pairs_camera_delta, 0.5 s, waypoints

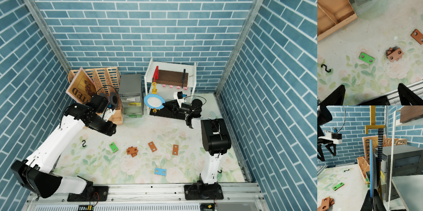R 35 -8 854, -97 -22 5, 20 -73 66, 4. L -270 129 762, 9 43 90, 94 27 -22, 79. Camera 894, 1 -64 -77

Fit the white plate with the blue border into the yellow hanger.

R: position x=+1 y=-10 z=-9 rotation rx=+1.1 ry=+0.2 rz=+0.9 grip=-4 | L: position x=+0 y=+0 z=+0 grip=+1
